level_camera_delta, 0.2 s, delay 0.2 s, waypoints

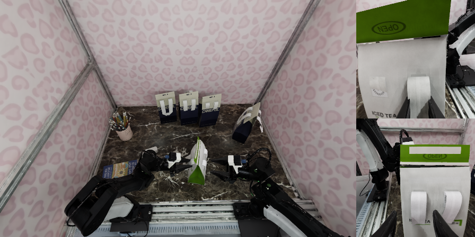R 151 645 251, -98 0 19, 19 -1 98, 46. L 46 670 275, 100 -1 3, 3 8 -100, 23. Camera 877, -1 77 63, 100 1 0

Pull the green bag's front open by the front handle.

R501508499499500500499 L501503498500502501477
